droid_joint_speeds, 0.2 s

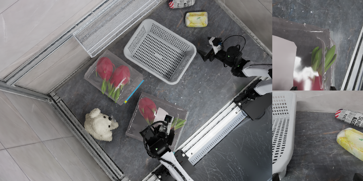R joints 5 87 19 49 -2 -1, 385 -269 105, 94 11 -34, 12 -99 0, 93. L joints -3 65 45 -65 38 53, 175 191 138, 4 -62 -78, -85 -42 30, 40. Camera 305 304 1351, 11 -9 -99, -65 -76 0

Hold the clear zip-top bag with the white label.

[0.00, 0.00, 0.00, 0.00, 0.00, 0.00, 0.00, 0.00, 0.02, 0.00, -0.01, 0.01, 0.01, 0.58]
